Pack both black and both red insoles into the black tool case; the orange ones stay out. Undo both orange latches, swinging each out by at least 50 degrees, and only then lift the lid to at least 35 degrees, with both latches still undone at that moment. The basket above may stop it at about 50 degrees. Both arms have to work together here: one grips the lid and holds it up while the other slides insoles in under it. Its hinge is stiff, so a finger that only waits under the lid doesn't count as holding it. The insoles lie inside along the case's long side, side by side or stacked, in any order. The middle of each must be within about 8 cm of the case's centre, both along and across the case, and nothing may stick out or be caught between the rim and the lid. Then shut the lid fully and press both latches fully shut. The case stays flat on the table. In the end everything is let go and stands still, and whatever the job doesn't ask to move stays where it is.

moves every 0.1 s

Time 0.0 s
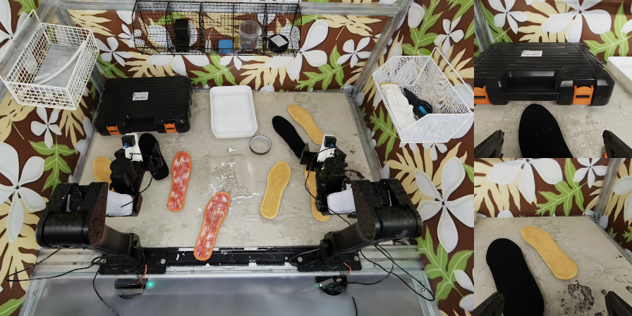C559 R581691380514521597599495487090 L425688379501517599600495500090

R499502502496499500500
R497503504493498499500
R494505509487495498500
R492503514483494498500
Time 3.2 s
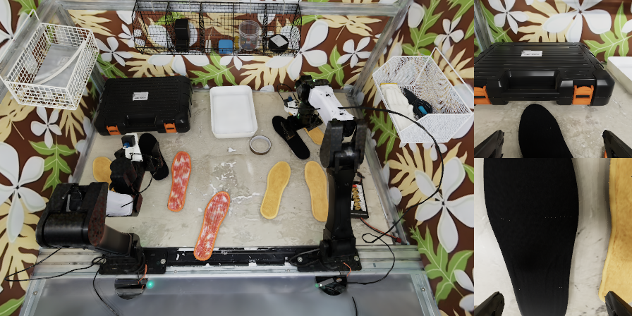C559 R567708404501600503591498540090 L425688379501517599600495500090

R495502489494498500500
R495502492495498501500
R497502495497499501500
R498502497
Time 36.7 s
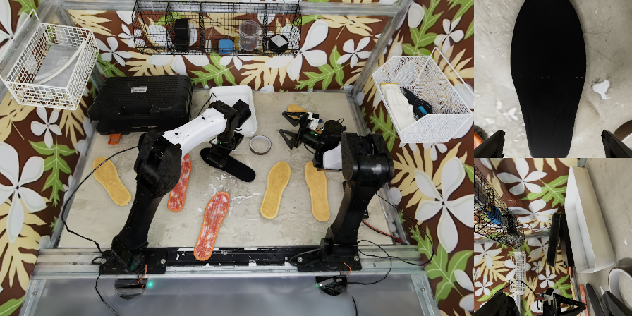C559 R547688404424507564500599489084 L497706376501600505552495585088

L514506486494501501500
L510505486495500501500
L508504488495499501500
L509504489495499501500
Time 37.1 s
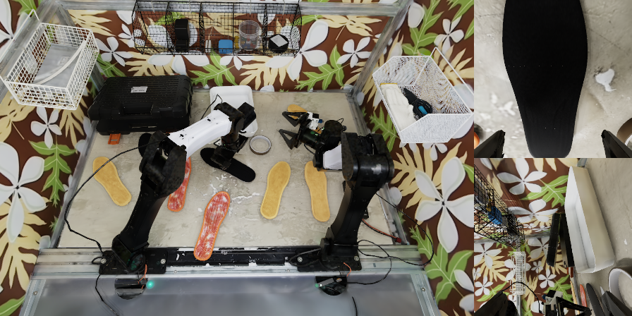C559 R547688404424507564500599489084 L500707375500600504554497584088

L510504489495500501500
L510505488495500501500
L507504488495500501500
L504502489495499501500
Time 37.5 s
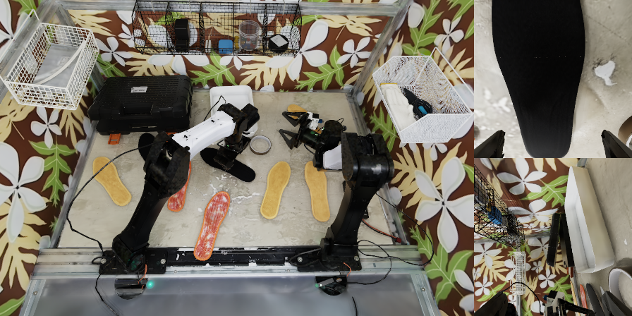C559 R547688404424507564500599489084 L502708374500600503555497584088

L502501490496499501500
L502501490496498501500
L502501491496498501500
L502501491496498501500
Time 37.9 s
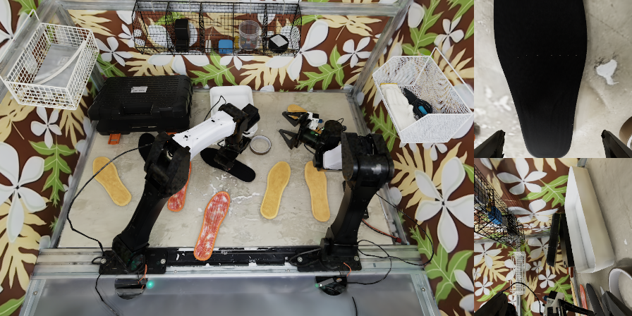C559 R547688404424507564500599489084 L502708374500600502554498584088

L502501492497499501500
L501502493
L500501496
hold
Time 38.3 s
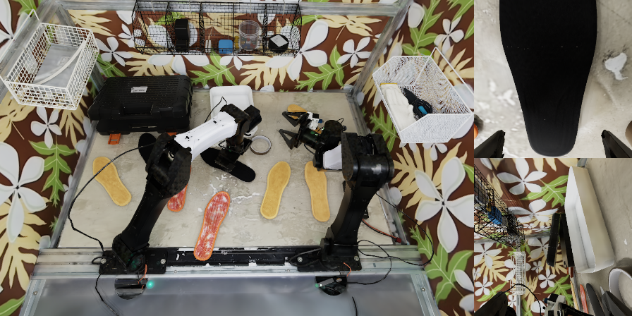C559 R547688404424507564500599489084 L503708372499600500554500584088

hold
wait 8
L499508500
L498515499
L499519499
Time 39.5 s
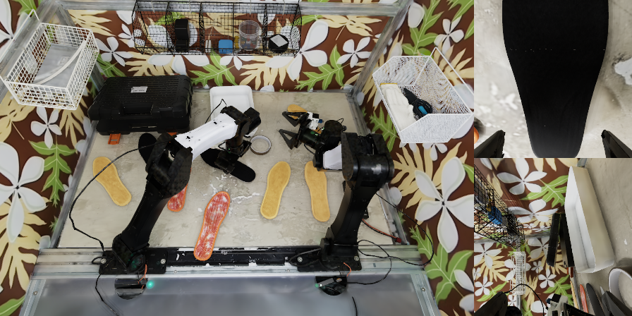C559 R547688404424507564500599489084 L502711370498600498554503584088

L501517501
L504513504502500498500
L504513505502500498500
L504513504
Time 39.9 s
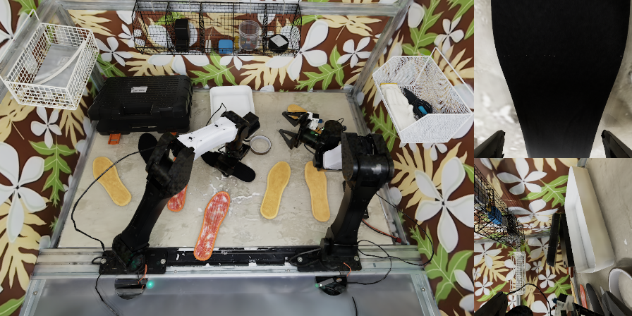C559 R547688404424507564500599489084 L502715370498600498554503584088

L503515503
L502511503
L502506503
L503504503502500498495
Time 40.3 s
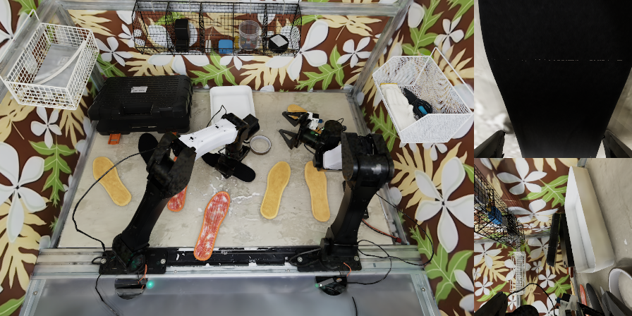C559 R547688404424507564500599489084 L502717370498600498554503584087

L503504503502500498495
L502504502501500499495
L501504501500500499495
L501504501500500499495
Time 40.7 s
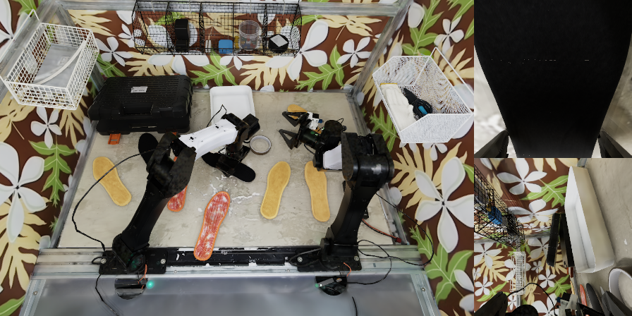C559 R547688404424507564500599489084 L502717371499600500554501584080

L501503500500500500495
L500503499500501500495
L499503498499501500495
L499503498499500500495
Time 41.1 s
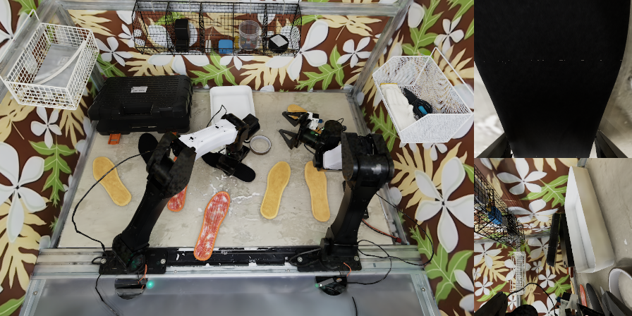C559 R547688404424507564500599489084 L503717371499600500554500584073

L499503498499500500495
L499503498499500501495
L499503498499500501495
L500503498499501501495
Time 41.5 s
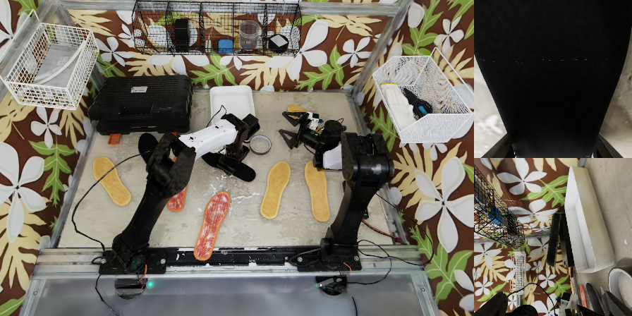C559 R547688404424507564500599489084 L503717371500600500554500584068

L499503499499500501495
L499503499499500501495
L499503499499500501508
L499502499
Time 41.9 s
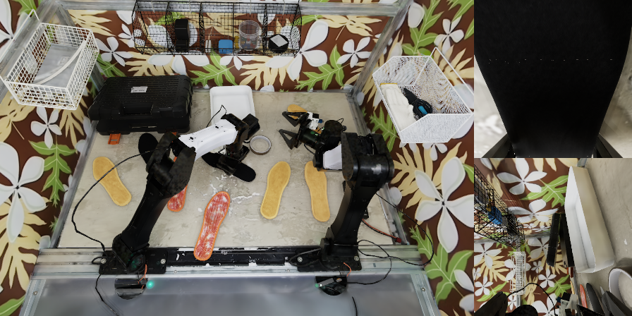C559 R547688404424507564500599489084 L503717371500600500554500584067

L499502499
L499503499
L499503499
L499502499
L499502499
L499502499
L499502499
L499502499
L499502499
L499493499
L499485499
L499473499
L499462499
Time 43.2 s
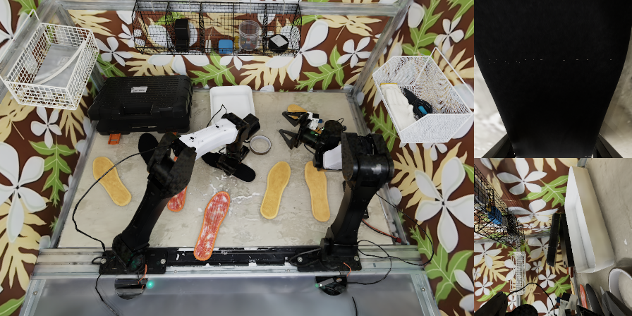C559 R547688404424507564500599489084 L502716371498600498554502584067

L500456500
L500457500
L498468499
L497476498
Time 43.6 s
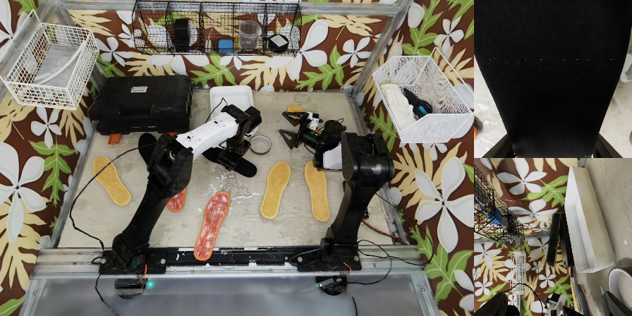C559 R547688404424507564500599489084 L503709371498600498553502584067

L498481499
L499482500
L500482502502500498500
L501482502503500498500
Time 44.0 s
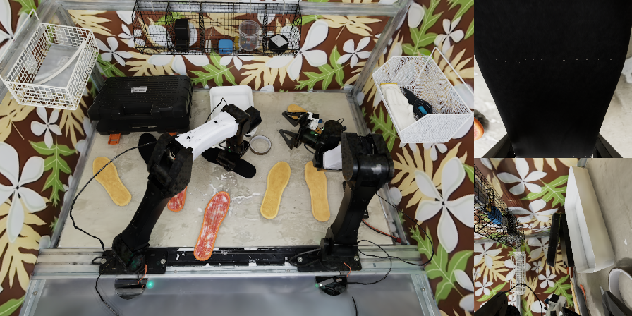C559 R547688404424507564500599489084 L502708370497600497553504584067

L502484502503500498500
L502486502503501498500
L501487502503500498500
L501488502502500498500
